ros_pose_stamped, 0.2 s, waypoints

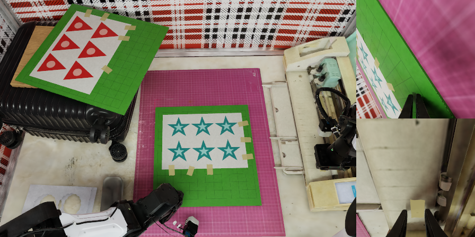R 289 -414 53, -1 0 -100, 1 -100 0, 27. L 205 19 19, 46 -47 -75, -53 53 -66, 3. Camera 9 -13 902, 46 4 -89, 1 -100 -4
right_pose: {position: {x: 0.2894, y: -0.4141, z: 0.0534}, orientation: {x: 1.000, y: 0.003, z: -0.005, w: 0.002}}
right_gripper: {position: 0.0265}
left_pose: {position: {x: 0.2054, y: 0.0193, z: 0.0186}, orientation: {x: -0.355, y: 0.865, z: -0.328, w: 0.132}}
left_gripper: {position: 0.0034}

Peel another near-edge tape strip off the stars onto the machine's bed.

right_pose: {position: {x: 0.2877, y: -0.4106, z: 0.0858}, orientation: {x: 1.000, y: 0.001, z: -0.007, w: 0.003}}
right_gripper: {position: 0.0258}
left_pose: {position: {x: 0.2026, y: 0.0242, z: 0.0128}, orientation: {x: -0.357, y: 0.870, z: -0.314, w: 0.129}}
left_gripper: {position: 0.0029}
